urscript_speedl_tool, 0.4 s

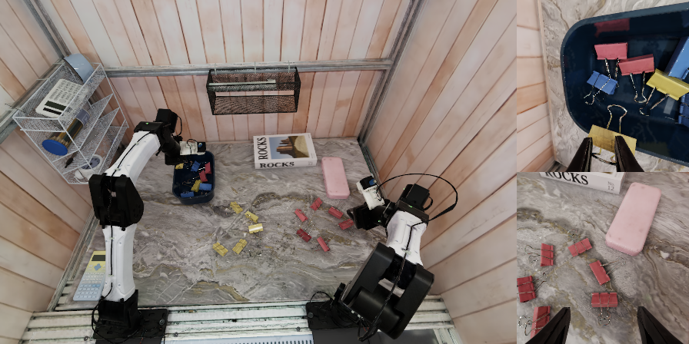R 315 722 434, -28 71 65, 93 2 38, 62. L -310 729 676, 8 92 39, 12 38 -92, 19. Camera 857, -1 77 64, 100 2 0

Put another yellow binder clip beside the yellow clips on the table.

speedl(in_tool([0.000, 0.000, 0.000, 0.00, 0.00, 0.00]), a=5) # right
rq_move(77) # right
speedl(in_tool([-0.001, 0.002, 0.006, -0.02, 0.00, 0.00]), a=5) # left
rq_move(237) # left
